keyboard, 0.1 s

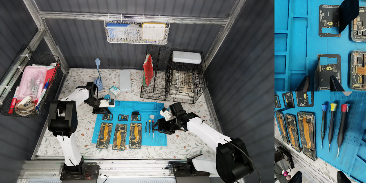R 142 837 306, -64 77 3, 77 64 -2, 50. L -184 882 445, 50 87 -5, -2 -5 -100, 30. Camera 932, 2 82 57, 100 -3 0

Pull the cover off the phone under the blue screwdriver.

L> a1 r11 s2 z2
